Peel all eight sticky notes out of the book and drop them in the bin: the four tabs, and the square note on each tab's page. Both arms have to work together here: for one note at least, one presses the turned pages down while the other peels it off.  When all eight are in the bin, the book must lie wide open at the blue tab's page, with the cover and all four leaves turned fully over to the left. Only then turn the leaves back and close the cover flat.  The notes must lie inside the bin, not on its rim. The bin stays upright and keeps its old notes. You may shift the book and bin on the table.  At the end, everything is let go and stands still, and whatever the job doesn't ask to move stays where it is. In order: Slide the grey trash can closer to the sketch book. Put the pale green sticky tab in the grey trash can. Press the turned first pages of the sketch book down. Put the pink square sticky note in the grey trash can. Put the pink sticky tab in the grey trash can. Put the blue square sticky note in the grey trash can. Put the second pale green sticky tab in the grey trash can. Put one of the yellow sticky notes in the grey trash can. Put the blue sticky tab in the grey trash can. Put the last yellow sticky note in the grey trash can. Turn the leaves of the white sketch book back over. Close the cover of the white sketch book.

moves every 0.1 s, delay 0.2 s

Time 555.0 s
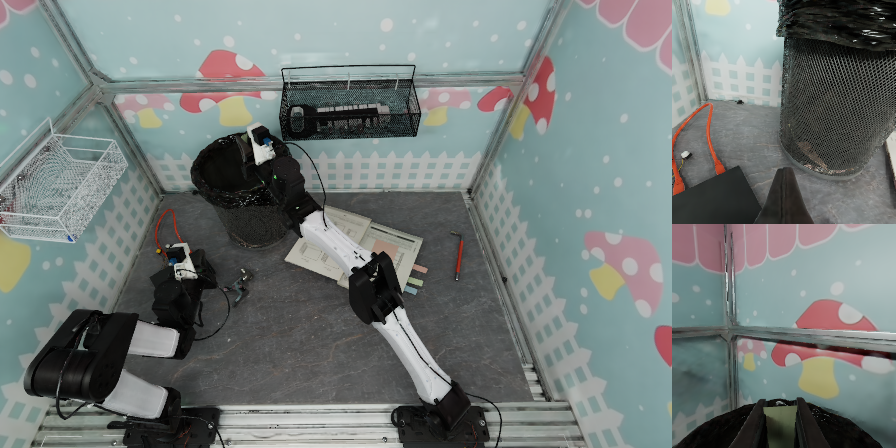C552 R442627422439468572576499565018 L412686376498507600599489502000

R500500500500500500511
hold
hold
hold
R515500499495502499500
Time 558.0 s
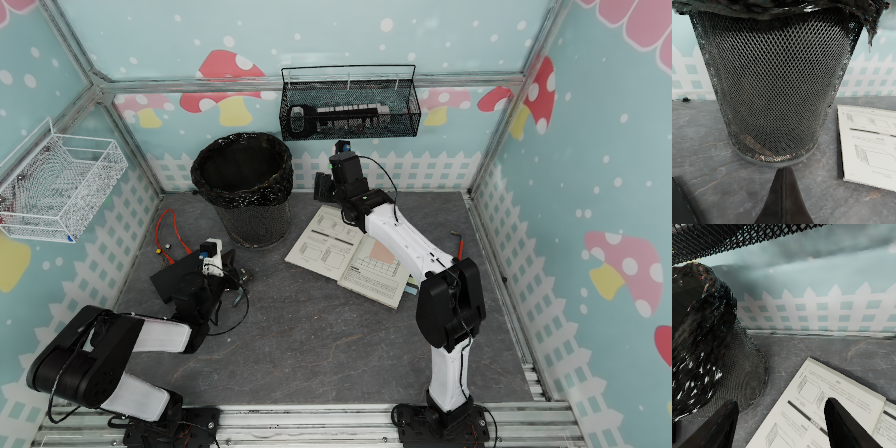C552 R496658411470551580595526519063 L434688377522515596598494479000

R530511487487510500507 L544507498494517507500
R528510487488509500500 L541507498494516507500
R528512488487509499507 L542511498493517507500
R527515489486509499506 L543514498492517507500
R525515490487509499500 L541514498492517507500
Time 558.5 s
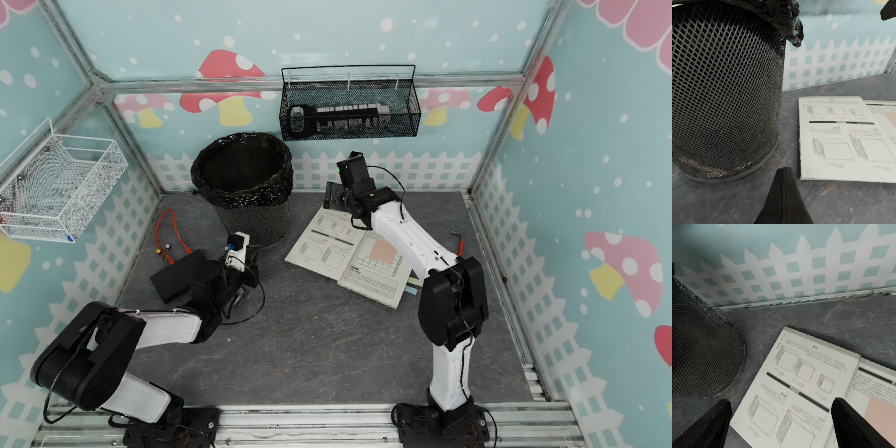C552 R505668407479567571596526505072 L451687378540520589591498459000

R524519491486509499507 L542513497492517507500
R524522491485508499507 L543513497492518507500
R522520492486508499500 L541513496492517507500
R523520491486508499507 L542515496492518507500
R523521490485508499507 L542517495492519508500
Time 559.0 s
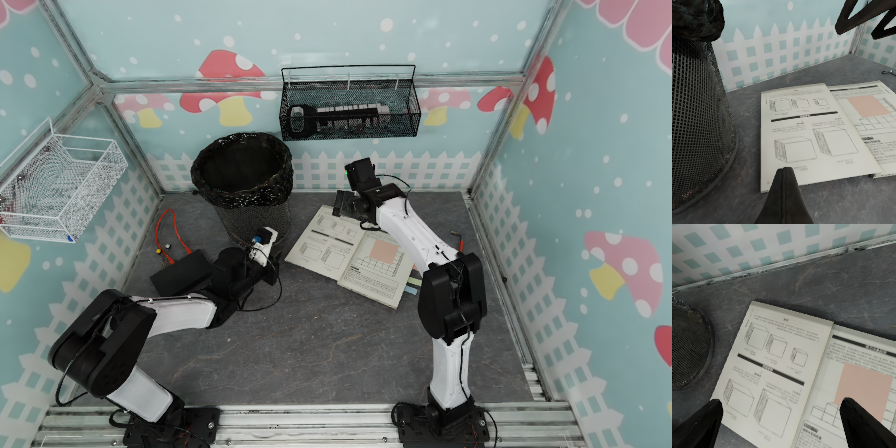C552 R514678403487580558597522490083 L468688378556529578581500442000

R521518490486507500500 L539516496493517507500
R522520490485508500500 L539521496493517507500
R523521489485508499500 L538525497493517507500
R521520490486508499500 L536527498493516507500
R522521489485507499500 L533532499494515506500
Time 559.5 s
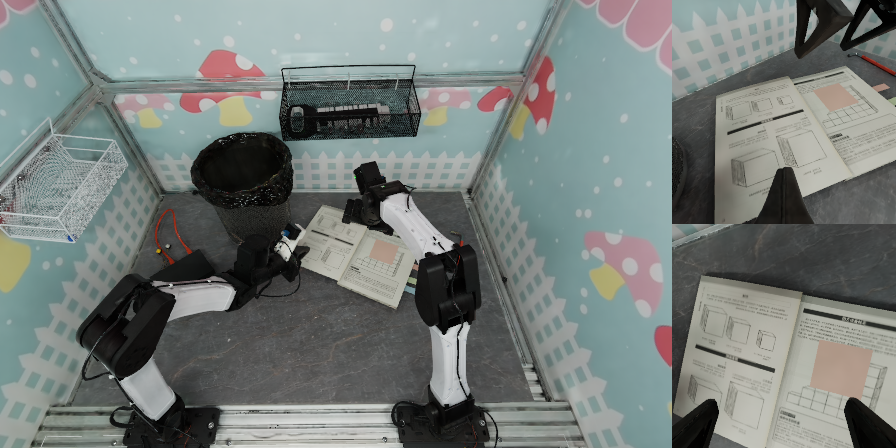C552 R523689400494591542596517478090 L484692379567538563568501427000

R523521488485507499500 L530535500494514505500
R523519489486507499500 L529537501495513504500
R517512490489506499500 L521529499496511503500
R515511490490505499500 L515522497497509502500
R514509491491505499500 L511515497499507502500
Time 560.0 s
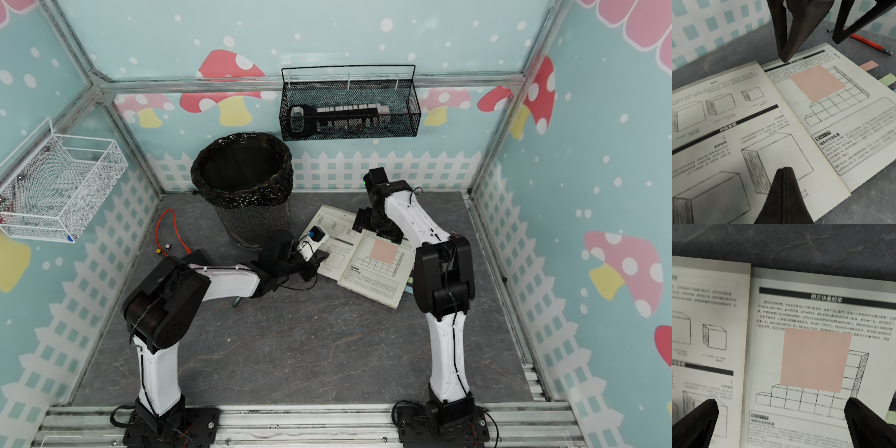C552 R531700397499597524594509467090 L496704381573546550556499417000

R514509492491505499500 L511514499499506501500
R513509492492505499500 L509515498499506501500
R513506493493505499500 L508515497498505501500
R511503493494504499500 L507512497499505501500
R508500495495503500500 L506508497499504501500
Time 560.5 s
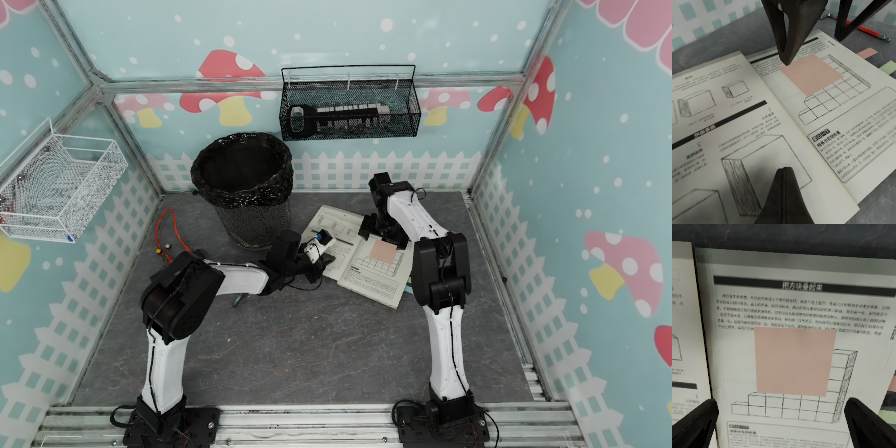C552 R536707395501599513592504462090 L499709382575548545552499414000

R505498496497502500500 L505509497499504501500
R503496496 L503511496499503501500
R502494497 L502515496499503501500
R502494497 L502515495
R502494497 L503511496
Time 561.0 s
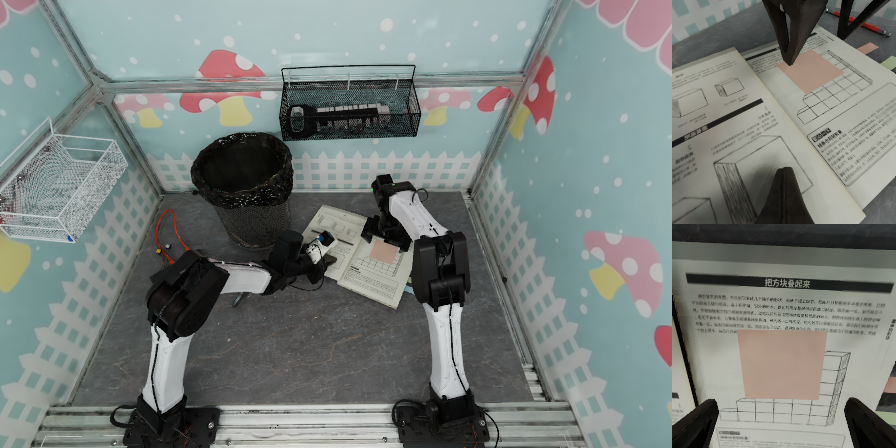C552 R538709394502600510592502460090 L500711382576549543550499414000

R502494498 L503507496
R502495498 L502505496
R502496499 L502505496
R502497499 L502505496
R501497500 L502506496
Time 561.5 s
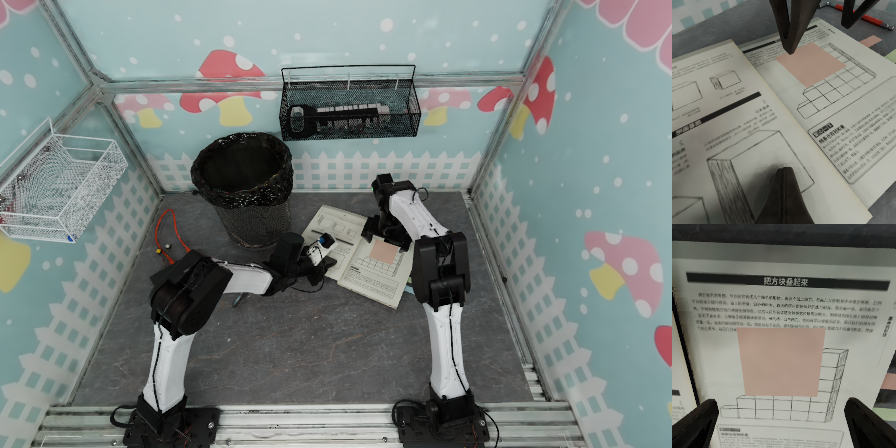C552 R538708394502600509591502460090 L500713382575550543550498414000

R500497500 L501505496
R499498501 L501504497
L500502498
L500502498
L499502499
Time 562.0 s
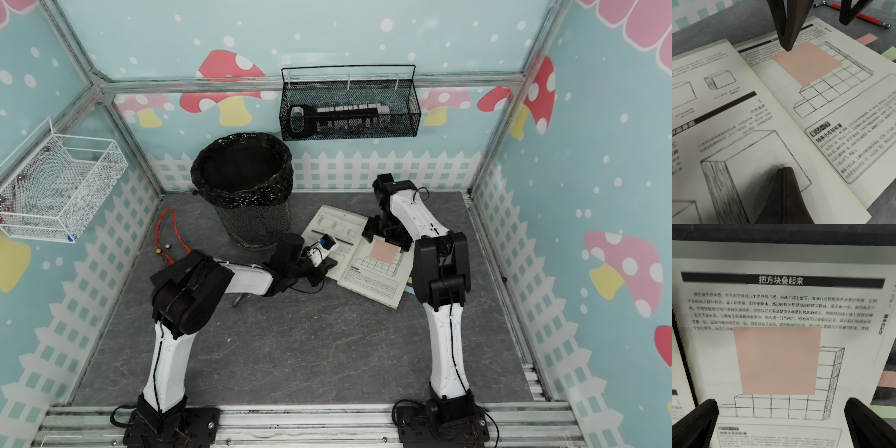C552 R538708393502600508591501459090 L501714382576549542548499413000

L499503499
L499503499
L499502499
L499502499
hold
hold
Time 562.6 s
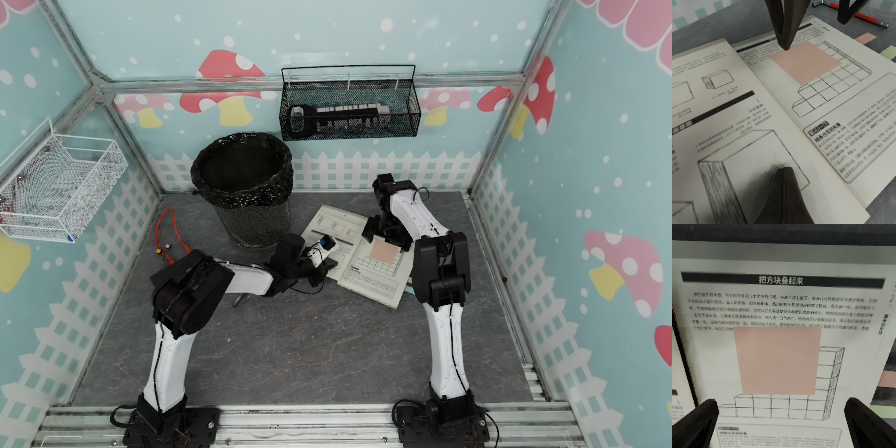C552 R538708393502600508591501459090 L501715381577549541548498412000

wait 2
R500509503 L500502500
R499517506 L500503500
R499520507 L500504500
R499526505 L499505500
R500531502 L499507500
R500531499497499499500 L499507499
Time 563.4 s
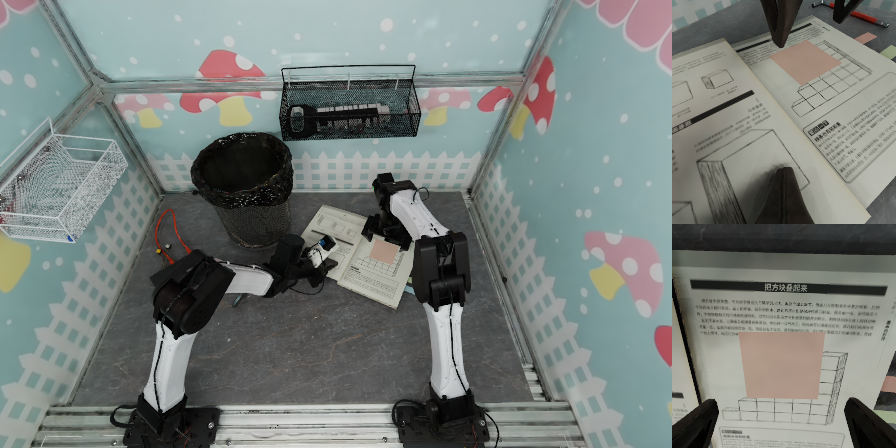C552 R538708395502599511591503459090 L501715381577549541548499412000

R501530498496499499500 L498508499
R501528498497499500500 L498507499
R501527498497499500500 L498508498
R501528497497499499500 L498508498
R501526498 L498508498
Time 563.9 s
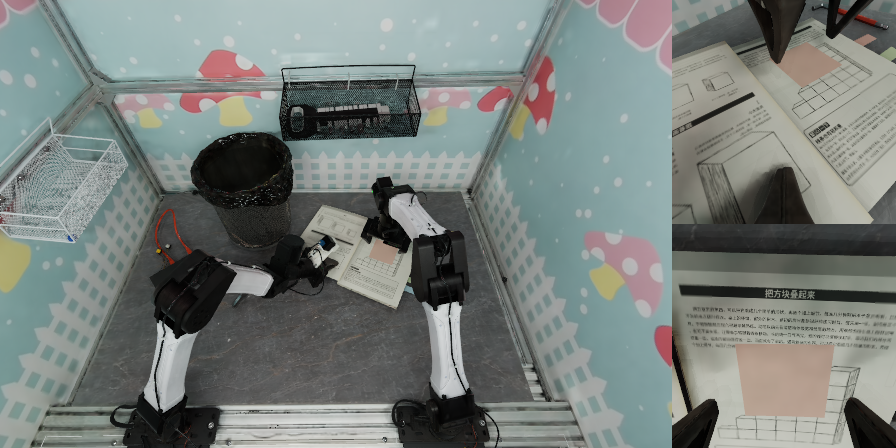C552 R538713396501599511591503459090 L501715382577548542548499412000

R501527498497499499500 L498507498
R501525497497499499500 L498507498
R501523497496499499500 L498507498
R501520496496499499500 L498507498
R501519497497499499491 L498507498
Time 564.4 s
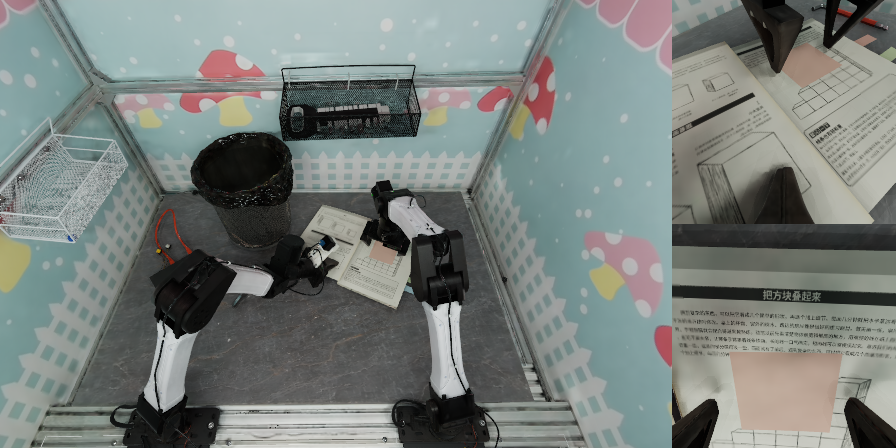C552 R538716396501599511591504459090 L502715382577547542548500412000

R501517497497499499491 L498507498
R501517497497499499495 L498507498
R501516496497499499500 L498507498
R501513496497499499500 L498507498
R501513496 L498507498
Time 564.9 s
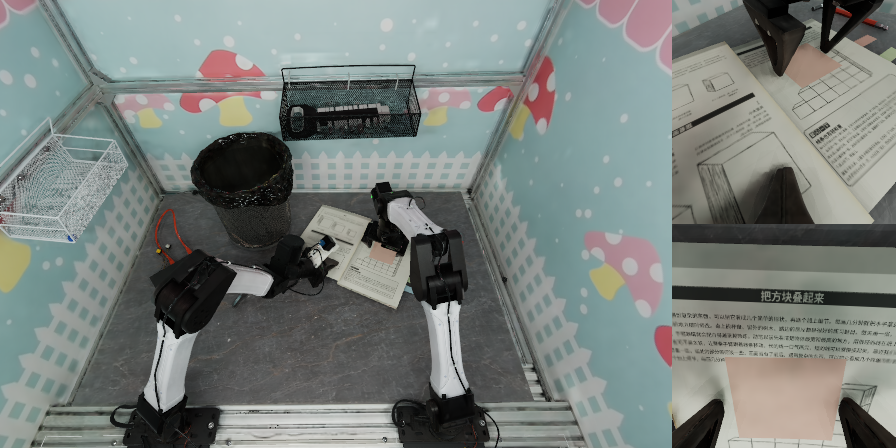C552 R538717396501599511591503459082 L502715382577547542548500412000

R501513496497499499486 L498506498
R501513496497499499486 L498506498
R500512497498500500493 L498506498
R500512497498500500494 L498506498
R500512497498500500494 L498506498
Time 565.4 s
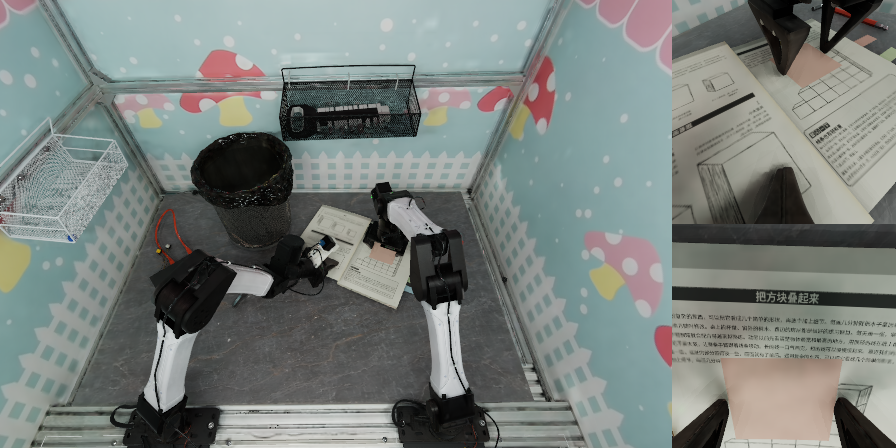C552 R538717396503599510591502459075 L502715382577547542548500412000

R500512497498500500504 L498506498
R500512497 L498507498
R500512497 L498507498
R499512497 L498507498
R499512497 L498506498
R499512497 L498507498
R500512497 L498506498
R500512497 L498506498
R500512497 L498506498
R499505497 L498507498
R499498497 L498507498
R499491497 L498507498
R499483497 L498507498
R492468501506496502500 L498507498
R487453504514493503500 L498507498
R481440507521490504500 L498506498
R475426511527489505500 L498507498
R470421518532488505500 L498506498
R470427519532489505500 L498507498
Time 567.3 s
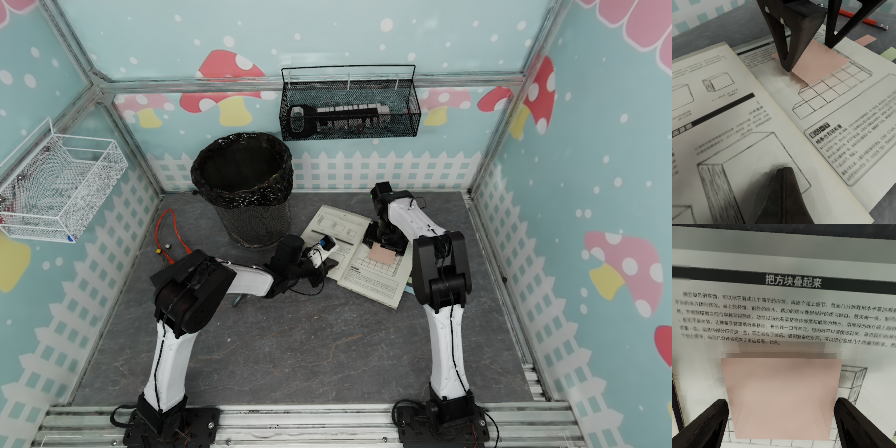C552 R536712394501599515593505464075 L502715382577547542548500412000

R470436519531489503500 L498507498
R471440519531490503500 L498507498
R471439520532491502500 L498506498
R471435520533491503500 L498506498
R471429522535492503500 L498506498
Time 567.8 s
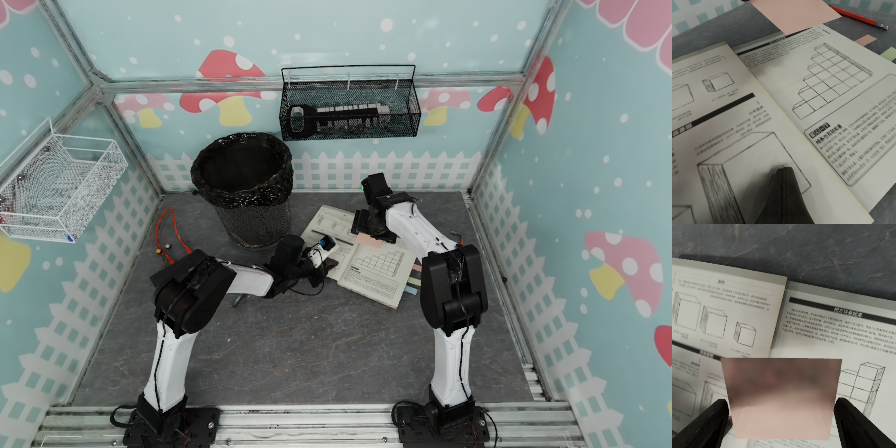C552 R525695398492590543597517482075 L502715382577547542548500412000

R471427521535492503500 L498506498
R471426520536492504500 L498507498
R471426519536492504500 L498507498
R471425518536492504500 L498507498
R470422518536492505500 L498507498
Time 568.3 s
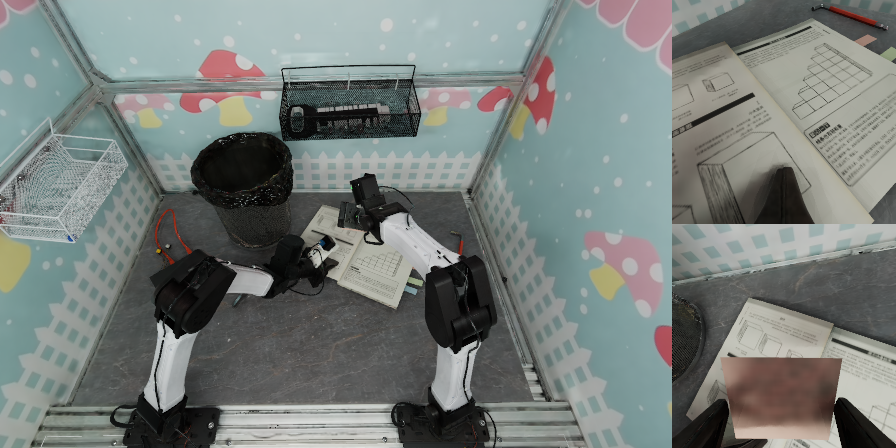C552 R515684402484575564598522498075 L502715382577547542548500412000

R479431513529495505500 L498506498
R480429511530495505500 L498506498
R479427510531494505500 L498507498
R474422510534493506500 L498507498
R480430506528495506500 L498506498
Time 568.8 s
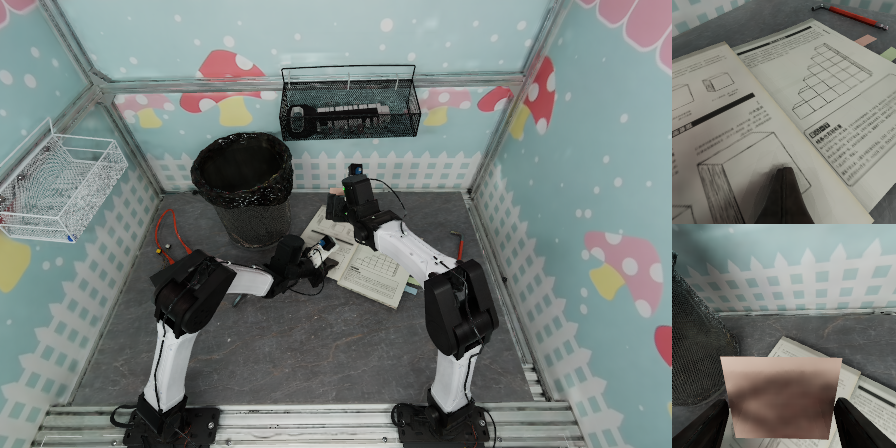C552 R505672408475553581596521516075 L502715382577547542548500412000

R479428506529494506500 L498507498
R478429505530493506500 L498507498
R474426506532492506500 L498506498
R469427505533491506500 L498506498
R467430506533490506500 L498506498
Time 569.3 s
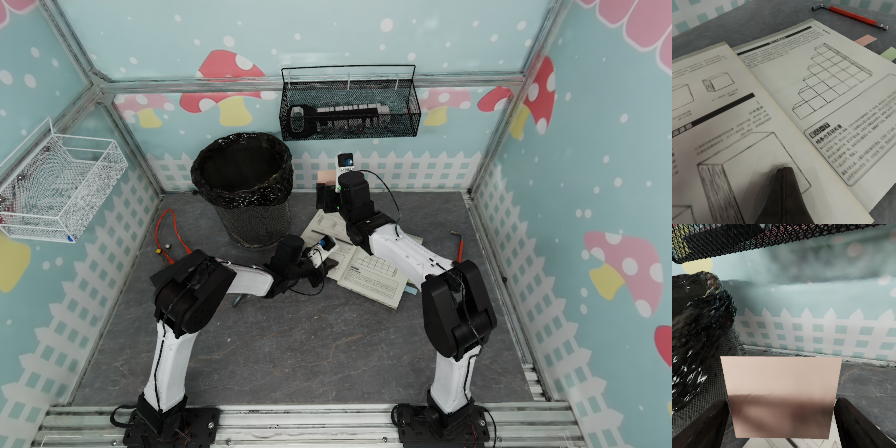C552 R497657412467529590594517529075 L502715382577547542548500412000

R465432506534489506500 L498506498
R465427505535489507500 L498507498
R462425502535489507500 L498506498
R459426499534489507500 L498506498
R455434497527490507500 L498507498
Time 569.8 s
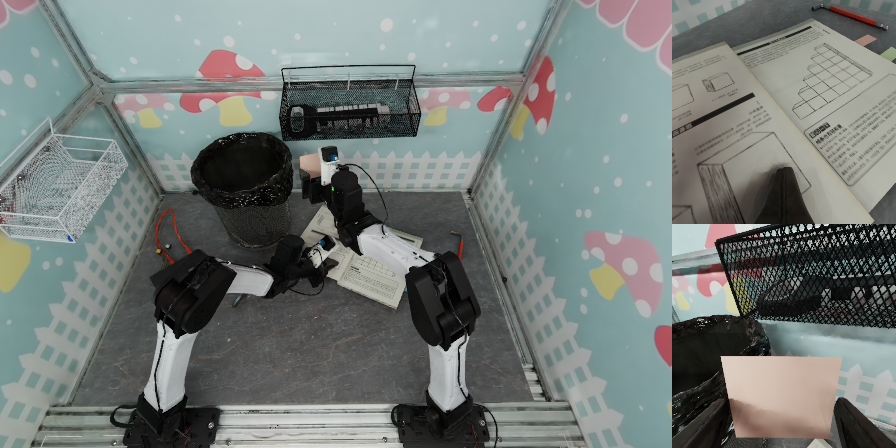C552 R485647418456503590590508544075 L502715382577547542548500412000

R454444496520491506500 L498506498
R454451496513491506500 L498506499
R469459494510494505500 L498506498
R470469495507495504500 L498507498
R467479497504495503500 L498506498
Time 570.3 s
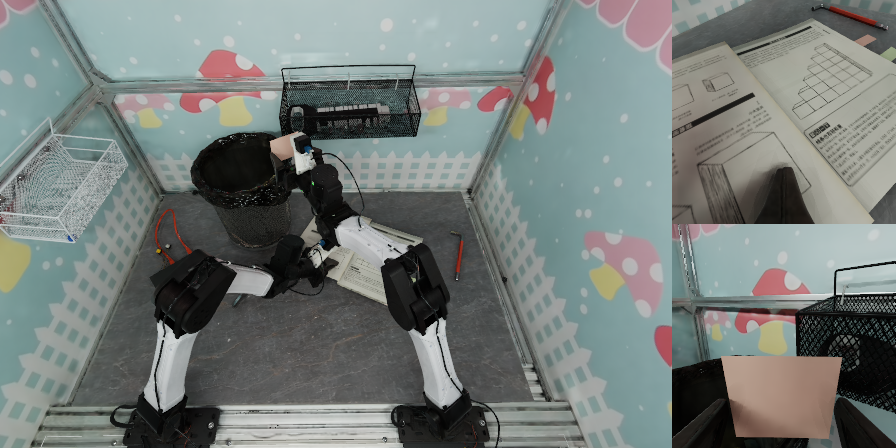C552 R467635421446482582584500555075 L502715382577547542548500412000

R461482500504494502500 L498506498
R467485497503495502500 L498507498
R472486496502496502500 L498506498
R477483496502497502500 L498506498
R480478496503497503500 L498506498
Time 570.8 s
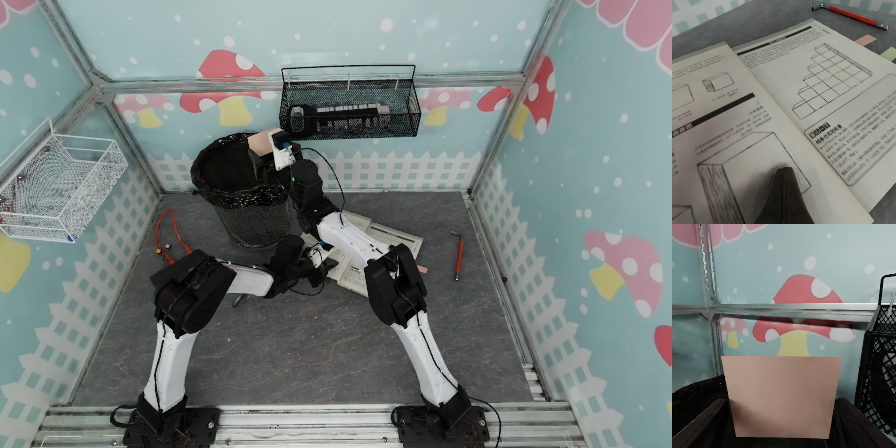C552 R454634423441480578580500560075 L502715382577547542548500412000

R482479495503497503500 L498506498
R484481494503497502500 L498507498
R487482495503498502500 L498507498
R488483494503498502500 L498507498
R489482494503498503500 L498506498
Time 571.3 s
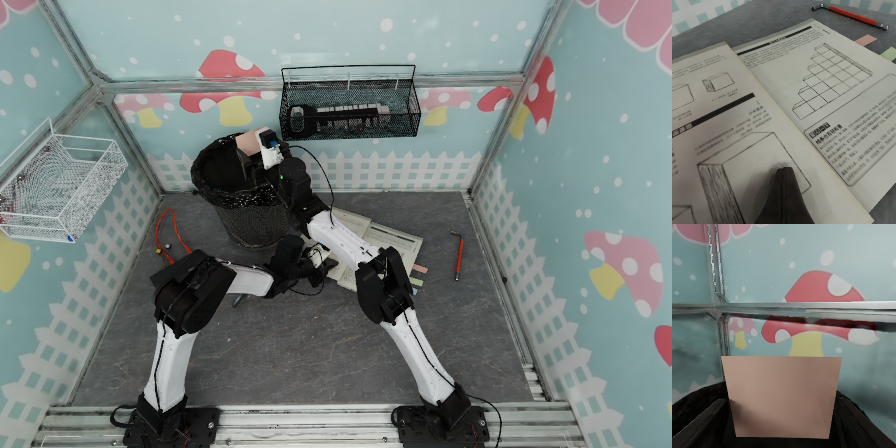C552 R446634424439480577578500562075 L502715382577547542548500412000

R489481494503498503500 L498507498
R489480493503497503500 L498507498
R493480493503498503500 L498506498
R495480492503498503500 L498506498
R497480492503499503500 L498507498
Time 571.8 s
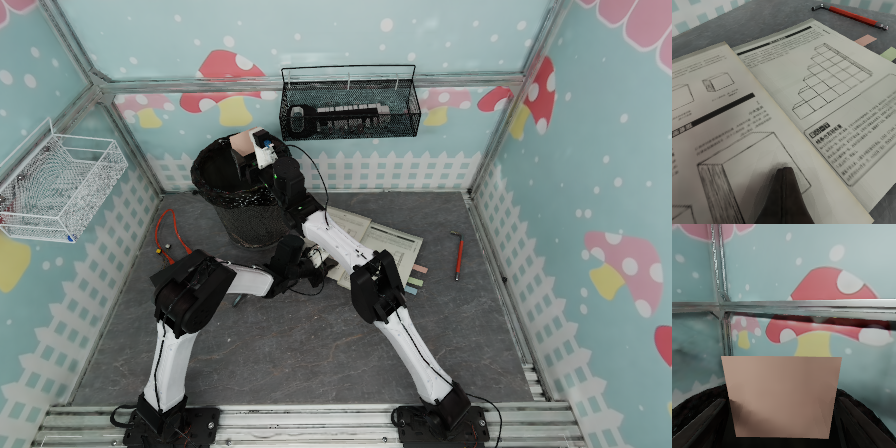C552 R443635425438480576577500563075 L502715382577547542548500412000

R498479492504499503500 L498507498
R498478491504499503500 L498506498
R498478491504499504500 L498507498
R499480492504499503500 L498507498
R500483494503499503500 L498506498
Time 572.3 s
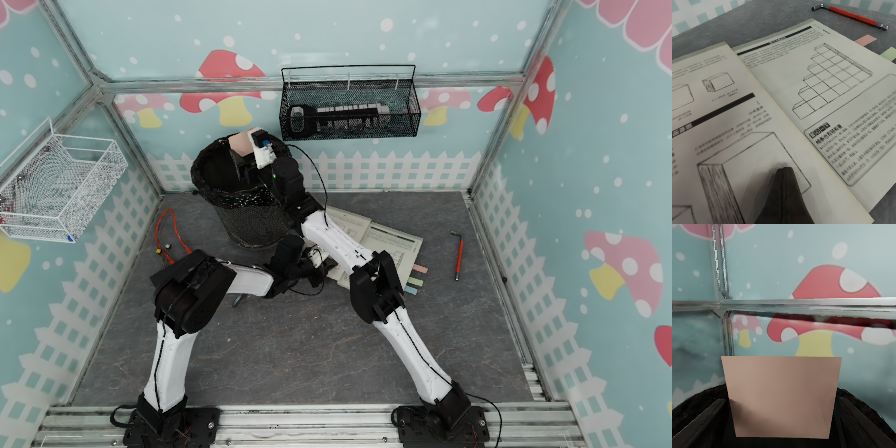C552 R442635425438481576577500564075 L502715382577547542548500412000

R502487497502500502500 L498507498
R503488498 L498507498
R503491499 L498506498
R502494499 L498506498
R502495499 L498507498
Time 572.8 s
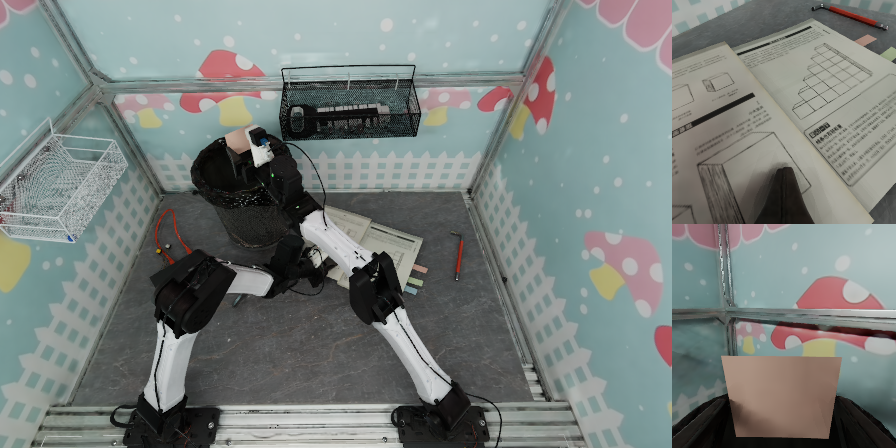C552 R441632423437478575577500564075 L502715382577547542548500412000

R502495499 L498507498
R502495499 L498506498
R502496499 L498507498
R502496499 L498506498
R502496499 L498506498
R501497500 L498506498
R501497500 L498506498
R501497499 L498506498
R501497500 L498506498
R501497499 L498506498
R501497500 L498506498
R501497500 L498507498
R501498500 L498506498
R501498500 L498506498
R501498500500500500514 L498507498
R501498500500500500509 L498507498
L498506498
L498506498
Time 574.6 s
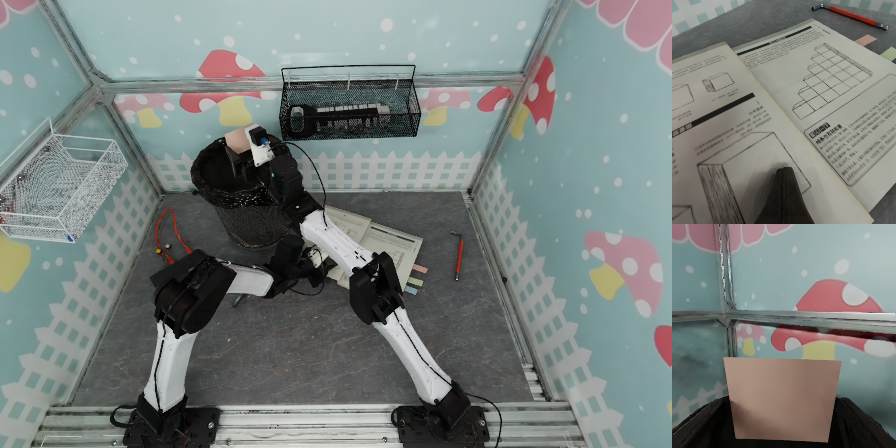C552 R441631423437477575577500564082 L502715382577547542548500412000

L498506498
L498507498
L498507498
R515498498497503503500 L498506498
R531497496493507506500 L498507498
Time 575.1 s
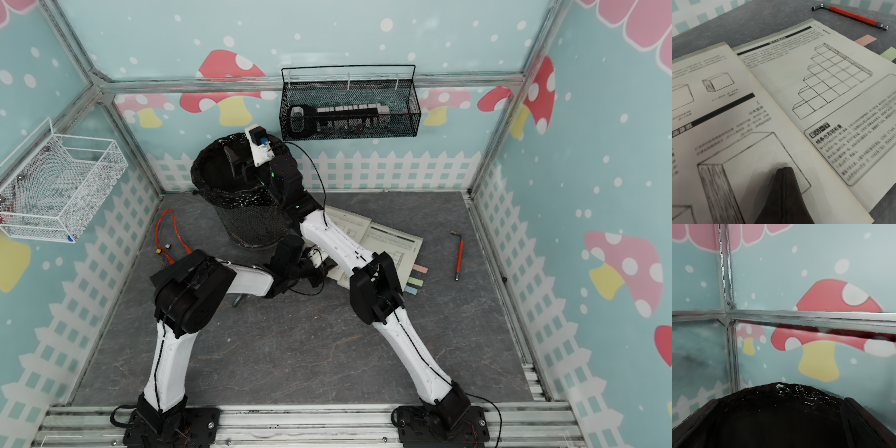C552 R441631423437477575577500564084 L502715382577547542548500412000

R537497495491509508500 L498506498
R545490497491512512500 L498506498
R548493499491513514500 L498506498
R543506501489513512500 L498506498
R543513501487513511500 L498507498
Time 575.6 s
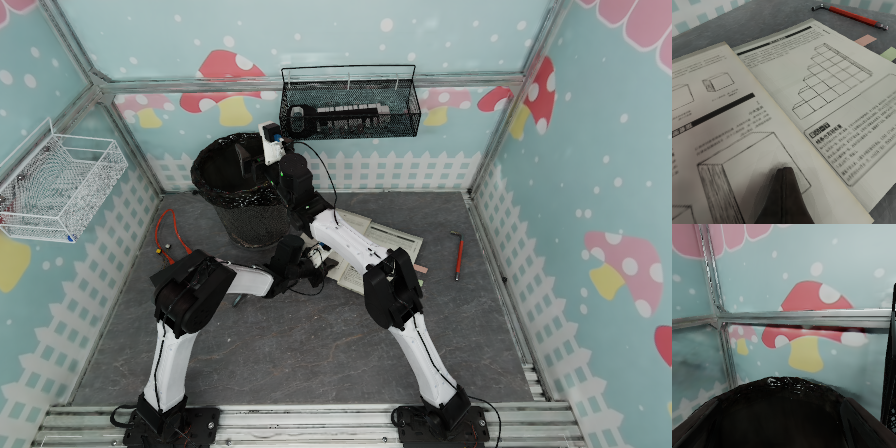C552 R452627419444481580581509559084 L502715382577547542548500412000

R543517501486514511500 L498507498
R539519500487512510500 L498507498
R541521499486513510500 L498506498
R542526498484514511500 L498506498
R534529499485512508500 L498507498
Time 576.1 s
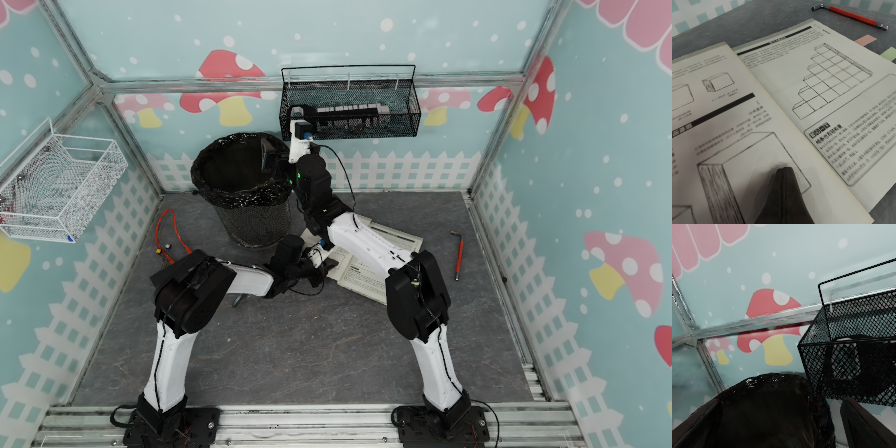C552 R468625416459485590586527544084 L502715382577547542548500412000

R534533499484514509495 L498506498
R535538498482515510495 L498507498
R538545496479517511493 L498506498
R540547495478518512500 L498507498
R541549494478519512494 L498506498
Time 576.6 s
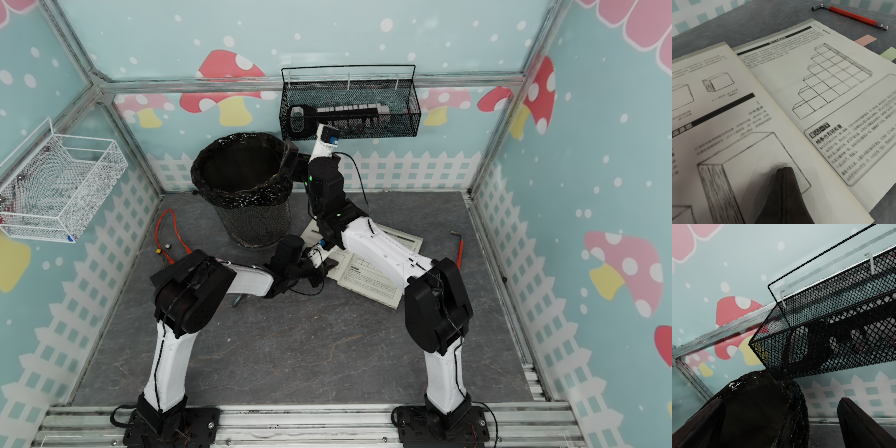C552 R481627414472493596586543528080 L502715382577547542548500412000

R541553492477519512500 L498507498
R540557491477519511495 L497495498
R540560490476519511500 L496484497
R536557490478518510494 L484475492499496500500
R532554490480516508500 L473467488501492498500
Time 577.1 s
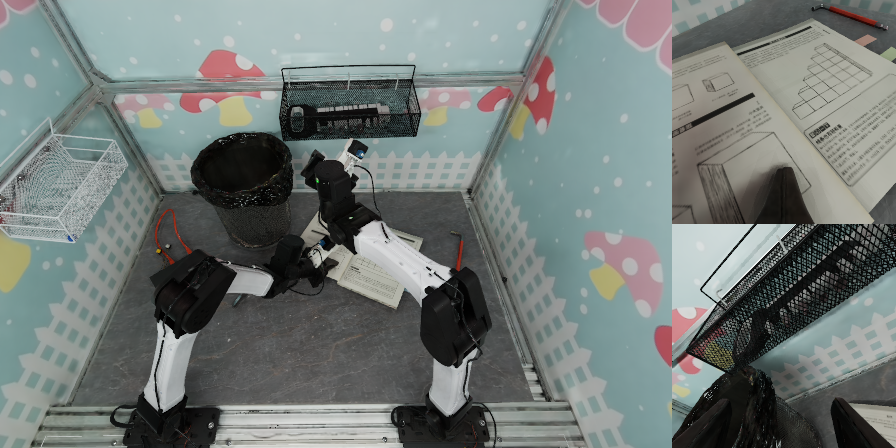C552 R496637409493514599578562497070 L501715382577547542548499412000

R529551490482515507500 L465460487504488497500
R521543492486511504500 L476459497506490495500
R522541492486511504500 L476452504509489493500
R523541491486511504500 L473445508513487491500
R527542490485512505500 L465437507515485489500
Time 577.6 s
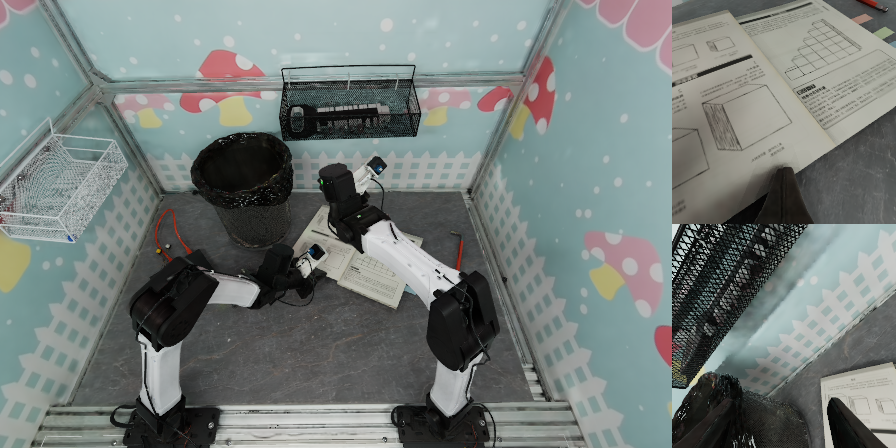C552 R506647406505532595567569474065 L492715372572555543554496416000

R522536491487510503500 L476434514517488488500
R523538490486511503493 L475433519519486487514
R524541489485512504493 L471437518520484487512
R524541489485512505500 L466442515519483488509
R527540488484513506500 L463441518520481487514
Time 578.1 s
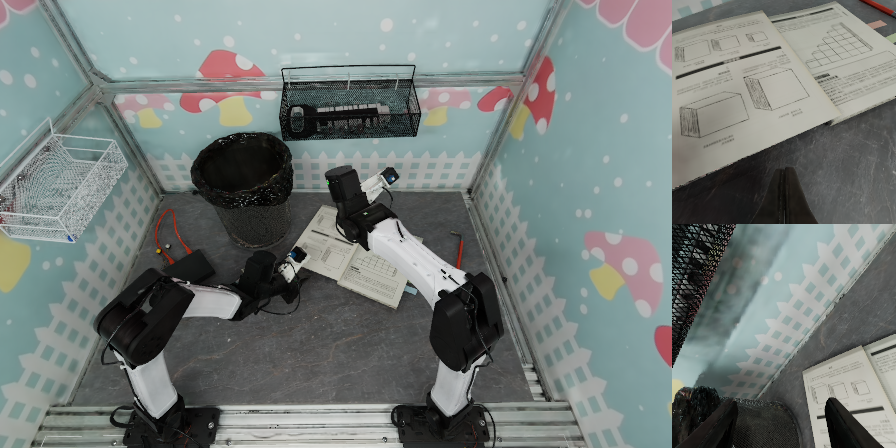C552 R513654403512544589557571458060 L480711369566553553564497424007

R526540487484512507500 L461439522521480487514
R524538487484511507500 L462441521521481487507
R524537487484511507492 L459441521522481487514
R524537486484512508492 L458441520522480487514
R522535487484511507500 L460442519522481488508
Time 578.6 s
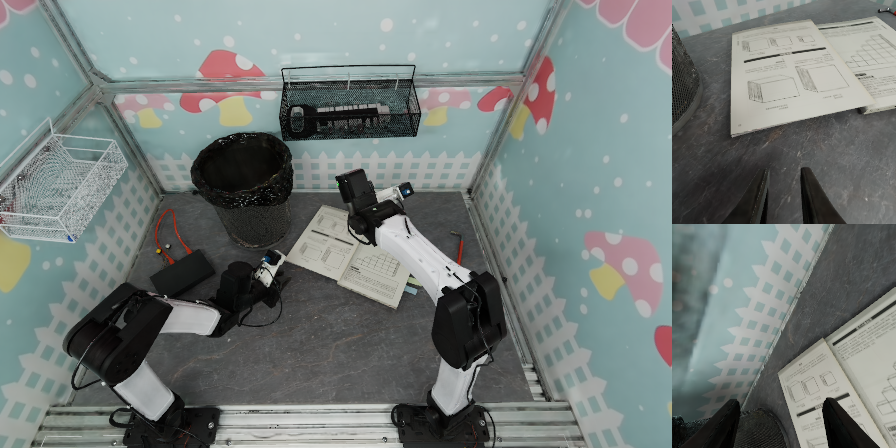C552 R522663400518557580544568442059 L466708368557548567577498436025

R522535486484511507500 L459441518523481488515
R522537486483512508500 L457441518523481488515
R521538486483511507500 L458442517523481488508
R522540486482511507493 L456442516523481489514
R522543486481511507493 L455441515523481489514
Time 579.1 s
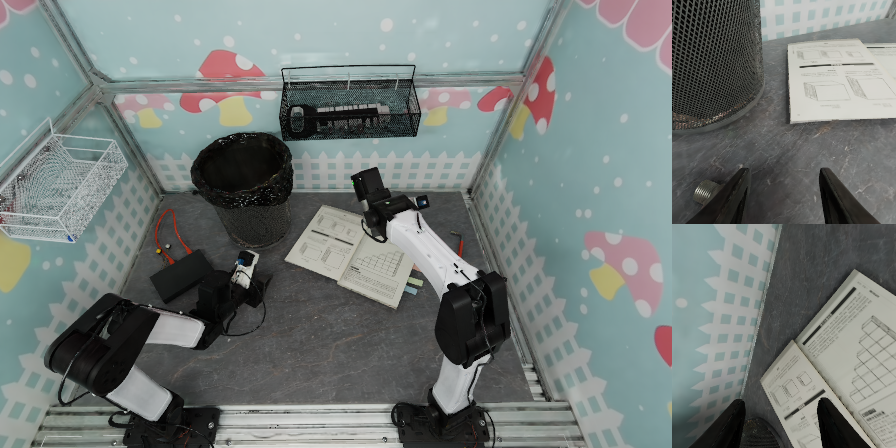C552 R532670395521571567524563426051 L449705370541539583590499456052

R520544486481510507500 L456442514523481490508
R520548486481511507500 L455443513523481490515
R520550485480511507500 L455444512523481490514
R519548485480510506500 L455445511523482491508
R520549484479510507493 L454444510524481491515
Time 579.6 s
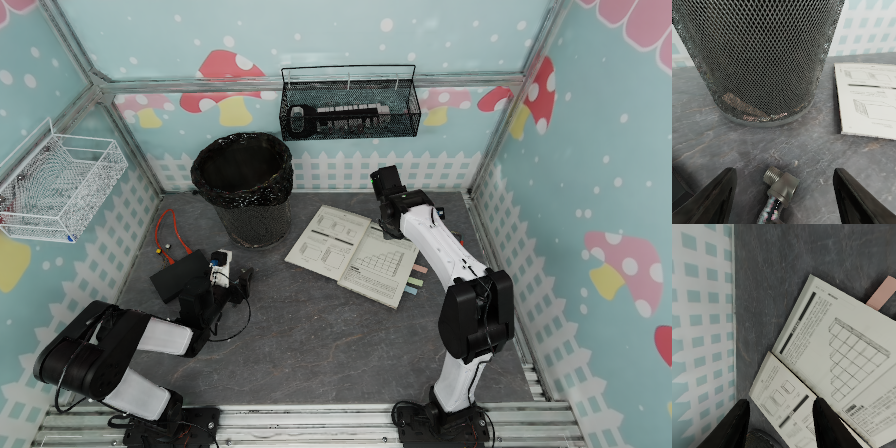C552 R541676391520581554506555416045 L432701373523531592597497477076

R520549484479510507493 L453444509524481492514
R518546484480510507500 L454447508523482492508
R520550482478511508500 L468451507520487494500
R522553480477512510500 L482456506518492496500
R517547482480510508500 L492460505516496497500
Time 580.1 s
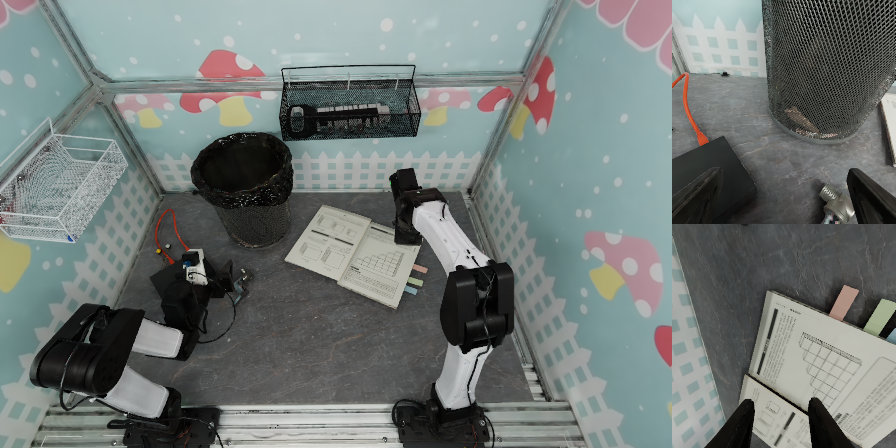C552 R549686388516591539488541409038 L416696375503521598600492498093

R517547481480510508500 L493462504515497498500
R514545481480509508500 L494463504514497498500
R513546481480509508500 L494464504514497498500
R510540483483506506500 L494465504514497498500
R508536483484505505500 L496470503512498499500
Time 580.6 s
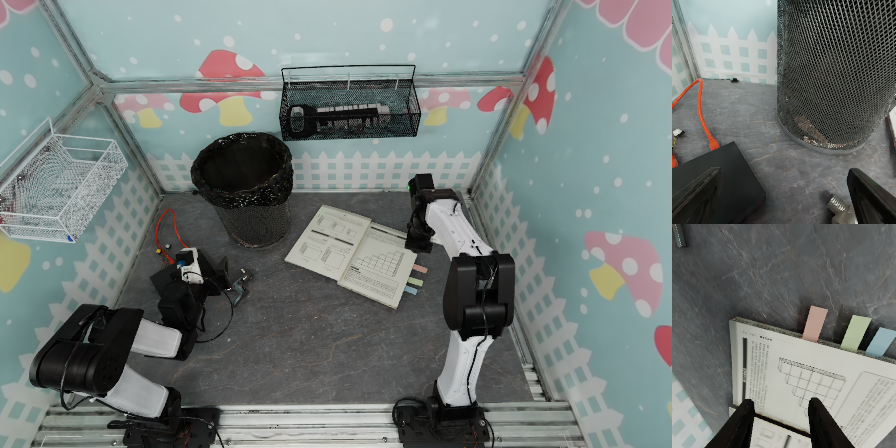C552 R557696385509597523472525407038 L414694375501517598600491501093

R506533483485505504500 L498479503508499499500
R506534483484505504500 L499488502505500500500
R505534483484504504500 L500494502
R506532483485504503500 L501499502
R505530483486504503500 L502501502
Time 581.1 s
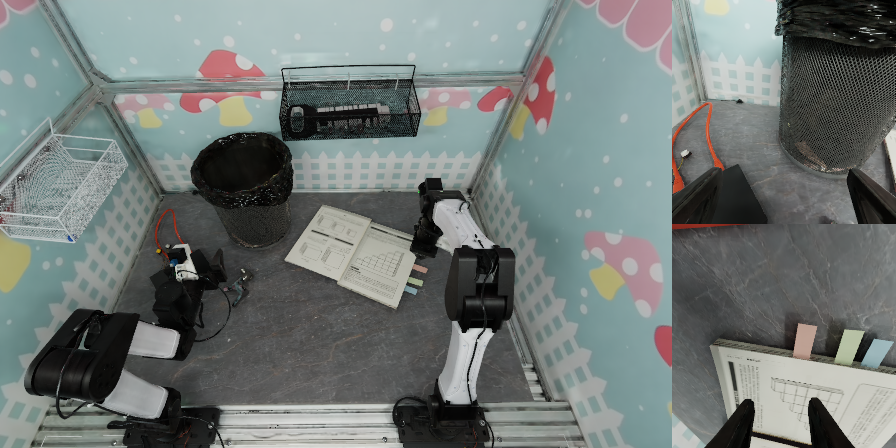C552 R560700384504599517465517408038 L413686376498507600599489502093

R504530483486503503500 L501502501
R505530483486503503500 L501502501
R504529483486503502500 L501503501
R502527484487502501500 L501503501
R500524485488501501500 L501503500
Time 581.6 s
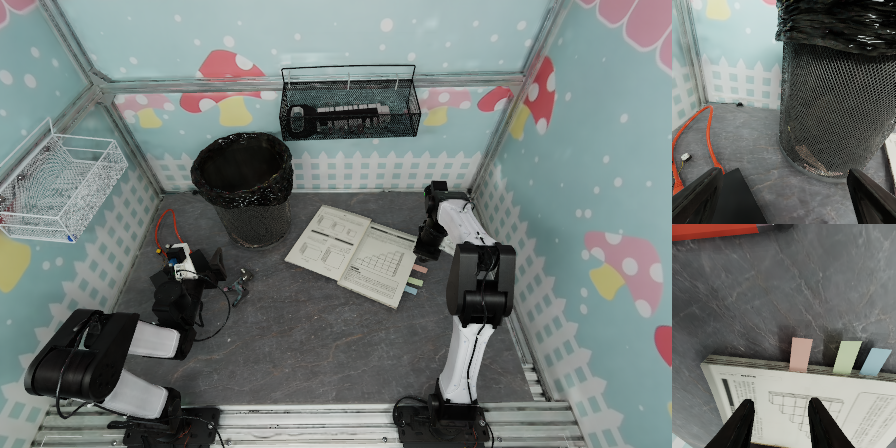C552 R563704383500599511460511409038 L412685376498505600599489502093

R500523485489501501500 L501504500
R500523485489501500500 L500504500
R500523484489501500500 L500504500
R501520486490501500500 L500503500
R501514489492500500500 L500502500
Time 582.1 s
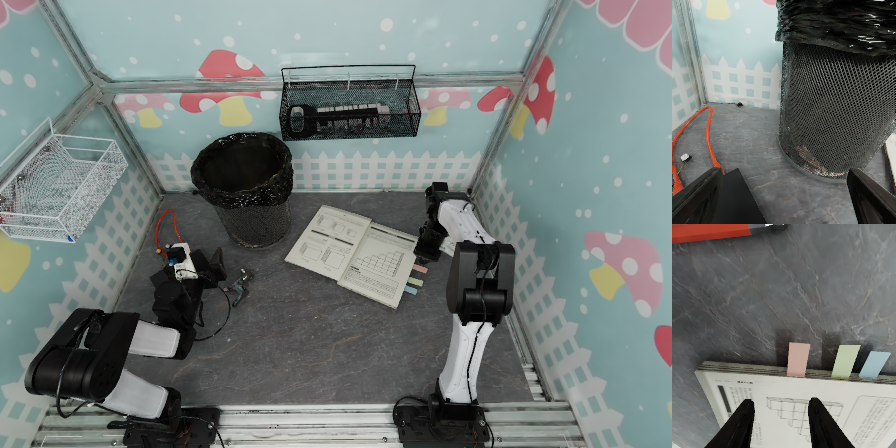C552 R563706382499600509459508409038 L412685376498505600599489502093

R501507492495500500500
R501502495
R501500498
hold
hold
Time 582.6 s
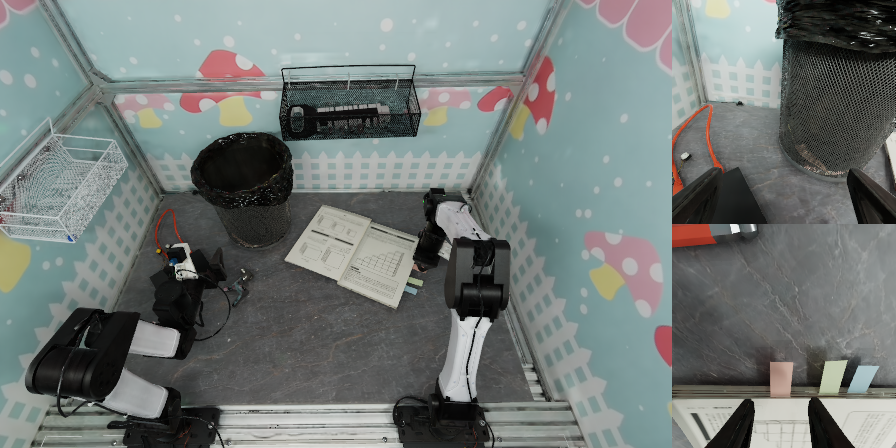C552 R563710379499600500459500409038 L412686376498506600599489502093

hold
R500507500
R500513500
R500518501
R500516502
R500515504
R500513505
R500512505
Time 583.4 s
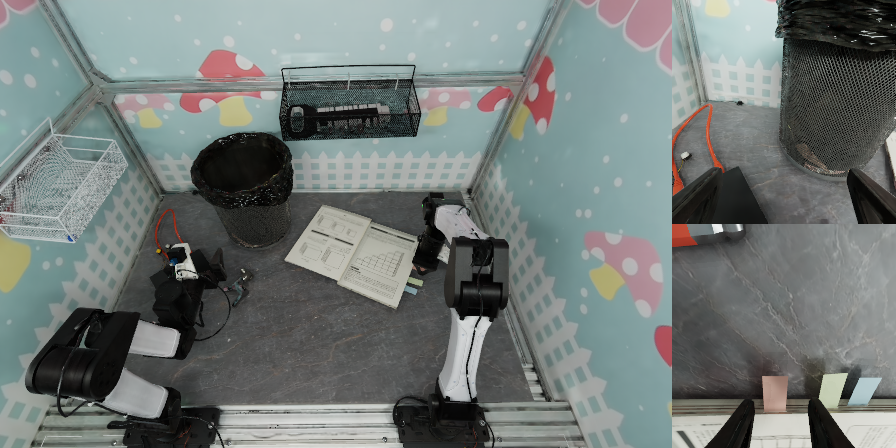C552 R563714378499600499459499409038 L412686376498506600599489502093

R500513504
R500513503
R500513503
R500511503
R500508503
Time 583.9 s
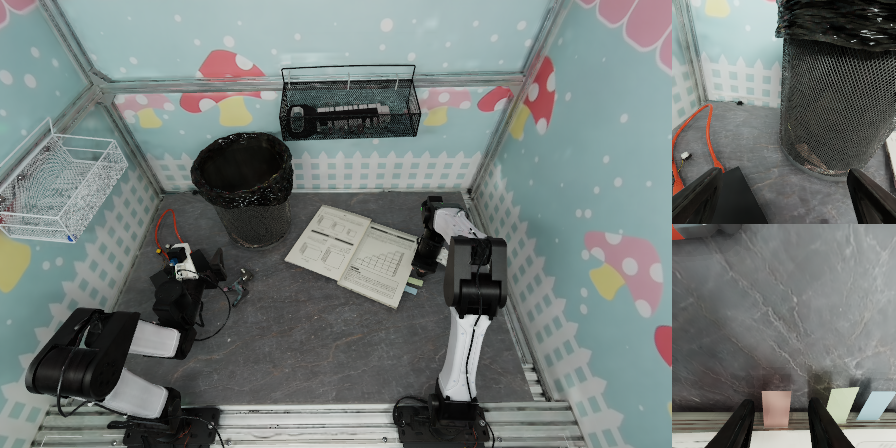C552 R563718379499600499459499409038 L412686376498506600599489502093

R500505503
R500504503
R500504502501500500491
R500504502501500500491
R500503501501500500495
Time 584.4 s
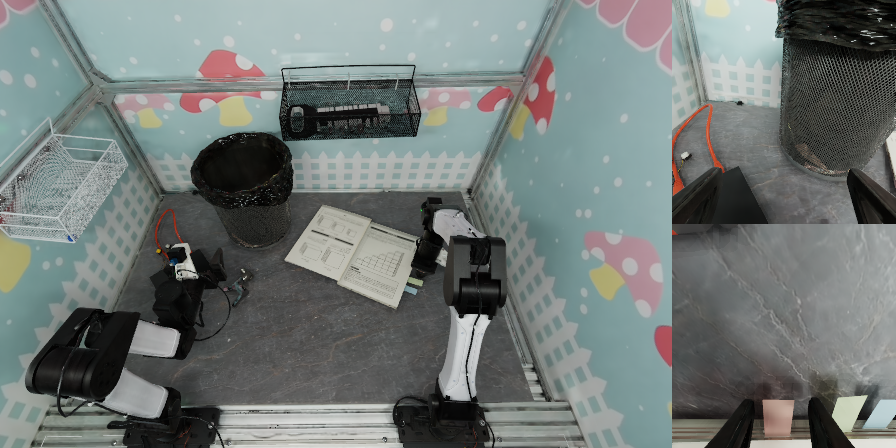C552 R563719379499600500459500409036 L412686376498506600599489502093

hold
hold
hold
R500499499500500500491
R500499499500500500491
